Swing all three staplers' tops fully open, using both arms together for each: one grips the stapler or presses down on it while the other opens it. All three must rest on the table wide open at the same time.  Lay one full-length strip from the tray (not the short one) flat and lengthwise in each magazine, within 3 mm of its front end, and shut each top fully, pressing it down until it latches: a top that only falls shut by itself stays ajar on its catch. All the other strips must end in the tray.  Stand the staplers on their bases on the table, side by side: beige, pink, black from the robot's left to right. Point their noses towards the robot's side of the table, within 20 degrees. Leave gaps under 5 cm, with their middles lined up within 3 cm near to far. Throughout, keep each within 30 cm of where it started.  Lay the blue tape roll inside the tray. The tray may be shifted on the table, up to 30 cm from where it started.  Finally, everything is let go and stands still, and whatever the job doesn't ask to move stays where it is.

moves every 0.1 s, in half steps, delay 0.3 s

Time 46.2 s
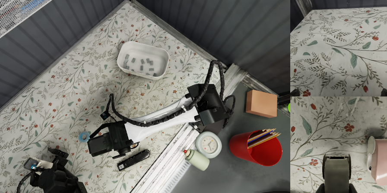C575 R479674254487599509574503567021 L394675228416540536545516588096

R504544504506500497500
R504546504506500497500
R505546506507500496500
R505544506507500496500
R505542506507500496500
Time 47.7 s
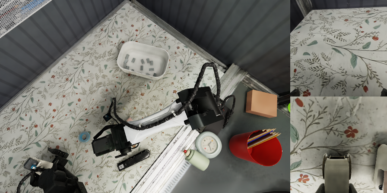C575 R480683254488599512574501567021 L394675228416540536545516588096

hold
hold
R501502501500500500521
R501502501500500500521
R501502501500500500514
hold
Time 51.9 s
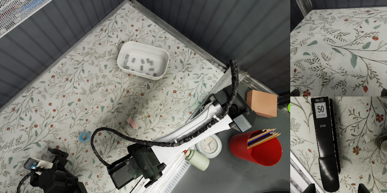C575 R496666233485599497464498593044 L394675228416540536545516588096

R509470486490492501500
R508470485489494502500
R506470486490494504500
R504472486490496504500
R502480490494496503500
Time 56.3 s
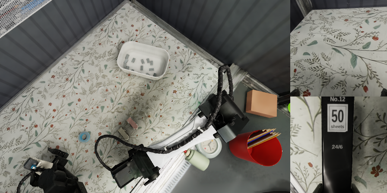C575 R496678229488599494455500589026 L394675228416540536545516588096

R499444499497500506500
R496454498495500507500
R493456495494500508500
R490456495495500510500
R489456494494500511500
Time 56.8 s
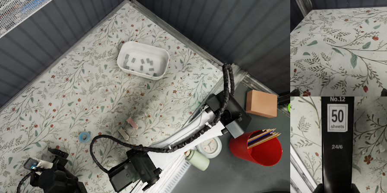C575 R496671229489599494455500589026 L394675228416540536545516588096

R489460494494500511500
R492470497494500508500
R496486498
hold
R500506500
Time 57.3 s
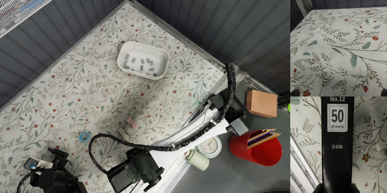C575 R495667228486599492455501589026 L394675228416540536545516588096

R500506500
R500504500
R499504501
R499504501
R499504501
R499504501
R500504500
R500504500
R500504500
R499504499
R500504500
R500504500
R499504499
R500504500
R502504520501516499500
R504504540501532499500
R507504558501546499500
R513504572501552499500
R515492573500554503500
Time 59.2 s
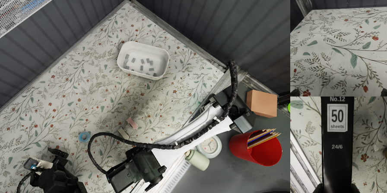C575 R494665229485598491459502591026 L394675228416540536545516588096

R510484571501556507500
R509484570501556507500
R508488571501556507500
R509494573503558506500
R510494574504558504500
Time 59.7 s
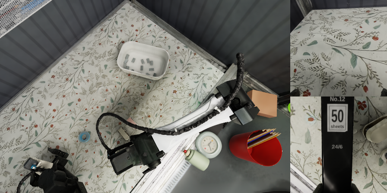C575 R496667242486599496489503599026 L394675228416540536545516588096

R512492573504556504500
R513492574504556504500
R517494576504556504500
R519494575506556503500
R519496575507556502500
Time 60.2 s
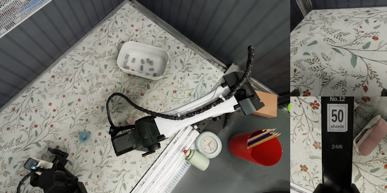C575 R497666255485599500523503597026 L394675228416540536545516588096

R519496575507556502500
R523498576506556500500
R527498578507556499500
R526508568507550499500
R525520558507542499500
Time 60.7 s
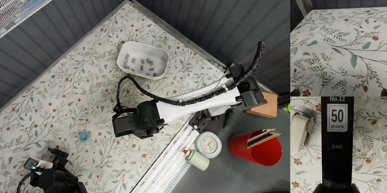C575 R497666266485599505551504586026 L394675228416540536545516588096

R525540540507528499500
R516546526507518502500
R508542517508512503500
R501538513507508505500
R499536514508506503500
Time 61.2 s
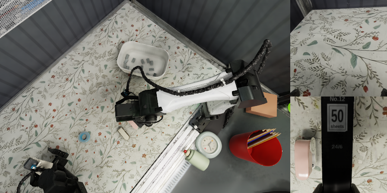C575 R500670276490599508571502570026 L394675228416540536545516588096

R505536514508506500500
R508536515507504499500
R508528515509504498500
R509526513509504498500
R509528513509504498500
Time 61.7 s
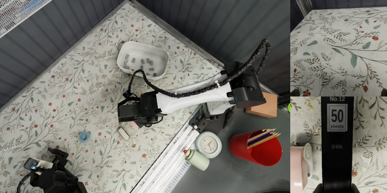C575 R500676276487599508573504568026 L394675228416540536545516588096

R512528513509504498500
R513528515507504496500
R513526515507504496500
R512522513509504498500
R515520514509504495500
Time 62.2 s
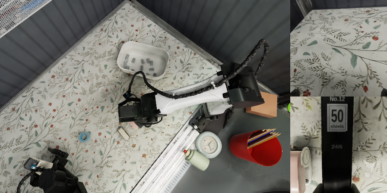C575 R499679276486599508573505568026 L394675228416540536545516588096

R515516514509504495500
R515516514509504495500
R514514512507504496500
R514512512509504498500
R514512512507502496500
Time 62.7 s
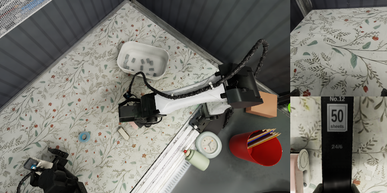C575 R499680276486599508573505568026 L394675228416540536545516588096

R508508509506502497500
R504502504
hold
hold
hold
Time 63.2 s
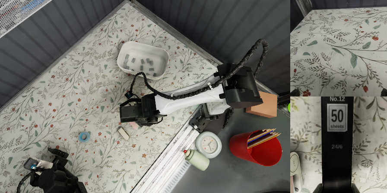C575 R501682278488599512574501567026 L394675228416540536545516588096

hold
hold
R500500500500498500516 L530500503500502497460
R500500500500498500516 L561500507499506493460
R501500499500498500512 L587500507498508491471
L565496501499504493491
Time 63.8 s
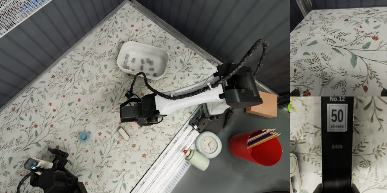C575 R501682278488599512575501567030 L394675229416540536545516588077

L561502496499500493495
L567510494496500490500
L585512493493502490500
L566508492495500491500
R501490499 L560508486495498491500
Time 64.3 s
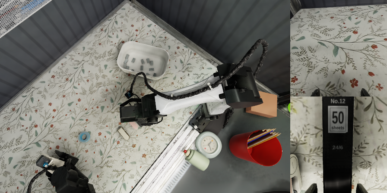C575 R501682278488598512575501567041 L409674232420542543552513584048

R500480497 L567514485492498488500
R499470499 L584516486492500488500
R496470498 L563514486492500491500
R493458498 L558520478489496491500
R493450498 L562522476488496489500
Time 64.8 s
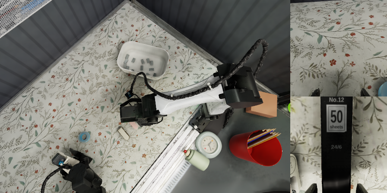C575 R501682278489599513575500567041 L425672235425545549559510580048

R493442498 L580518482489498491500
R493452498 L558514483490496492500
R496460498 L552510480490494492500
R499468499 L556504485492494494500
R497466500 L574498493495498494500
